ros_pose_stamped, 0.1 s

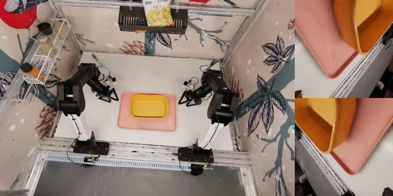R 276 -225 126, -32 65 -69, 22 -66 -72, 87. L 269 206 126, -32 -66 -68, -21 -65 73, 87. Camera -150 -19 983, 46 2 -89, 7 -100 2
right_pose: {position: {x: 0.2758, y: -0.2254, z: 0.1257}, orientation: {x: -0.904, y: -0.167, z: 0.108, w: 0.378}}
right_gripper: {position: 0.0870}
left_pose: {position: {x: 0.2693, y: 0.2062, z: 0.1256}, orientation: {x: 0.903, y: -0.164, z: -0.108, w: 0.383}}
left_gripper: {position: 0.0871}

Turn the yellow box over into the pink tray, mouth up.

finished: true
